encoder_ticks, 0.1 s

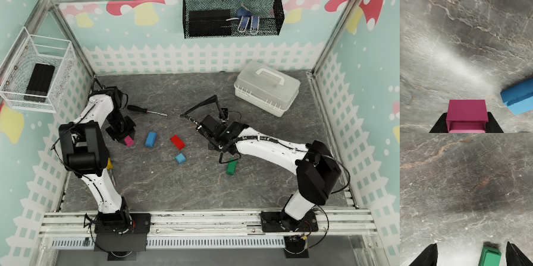R joints 51 94 70 -46 26 48, 284 -72 122, 53 -6 -85, -4 -100 4, 64. L joints 4 109 82 -70 5 -35, 318 314 70, -12 -9 -99, 64 -76 -1, 30. Camera -165 4 948, 50 1 -86, -1 -100 -2
2624,3121,2843,1522,2349,2593,64,2092,3286,2982,1247,2104,1650,30

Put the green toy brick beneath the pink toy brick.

2651,3074,2766,1522,2397,2723,70,2092,3286,2982,1247,2104,1650,0
